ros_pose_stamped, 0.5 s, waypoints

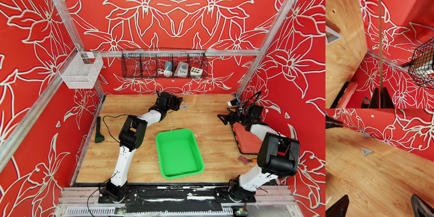R 432 -324 161, 74 52 -43, 57 -82 1, 92. L 550 -59 165, 66 -72 -23, 42 10 90, 3. Camera -130 67 873, 64 0 -76, 0 -100 -1
right_pose: {position: {x: 0.4320, y: -0.3243, z: 0.1606}, orientation: {x: -0.805, y: -0.255, z: -0.511, w: 0.158}}
right_gripper: {position: 0.0918}
left_pose: {position: {x: 0.5501, y: -0.0588, z: 0.1653}, orientation: {x: 0.661, y: 0.420, z: 0.107, w: 0.612}}
left_gripper: {position: 0.0034}

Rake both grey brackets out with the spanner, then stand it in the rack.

right_pose: {position: {x: 0.4319, y: -0.3241, z: 0.1607}, orientation: {x: -0.805, y: -0.255, z: -0.512, w: 0.158}}
right_gripper: {position: 0.0924}
left_pose: {position: {x: 0.6058, y: -0.0136, z: 0.1438}, orientation: {x: 0.710, y: 0.413, z: 0.143, w: 0.553}}
left_gripper: {position: 0.0000}
